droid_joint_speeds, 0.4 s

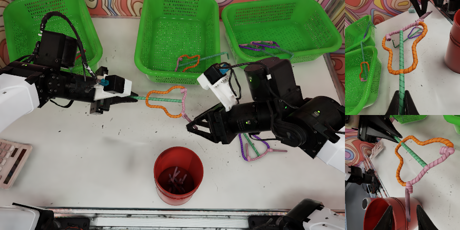R joints 34 67 53 -34 -34 11, 210 -56 201, 16 78 -61, 63 -56 -54, 33. L joints -13 86 59 -34 57 78, 291 94 178, 9 -88 -47, -94 9 -34, 7. Camera -16 15 690, 45 -3 -89, -1 -100 3

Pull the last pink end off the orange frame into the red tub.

[0.01, 0.00, 0.00, 0.00, 0.01, 0.00, 0.62, 0.00, 0.00, 0.00, 0.00, 0.00, 0.00, 0.95]
